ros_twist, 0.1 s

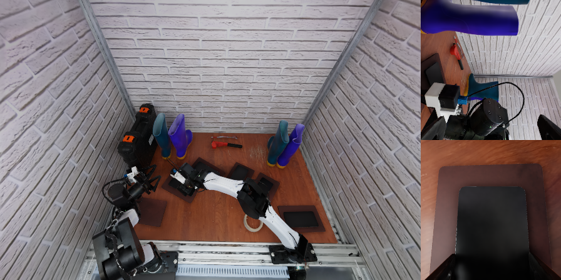R 358 199 26, 29 48 -83, 86 -51 1, 73. L 337 305 213, 77 -64 -1, 3 1 100, 93. Camera -78 74 936, 64 -4 -77, -6 -100 1

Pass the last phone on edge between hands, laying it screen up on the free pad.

right_twist: {linear: {x: 0.003, y: -0.003, z: -0.004}, angular: {x: 0.00, y: 0.00, z: 0.00}}
right_gripper: {position: 0.062}
left_twist: {linear: {x: 0.000, y: 0.000, z: 0.000}, angular: {x: 0.00, y: 0.00, z: 0.00}}
left_gripper: {position: 0.094}
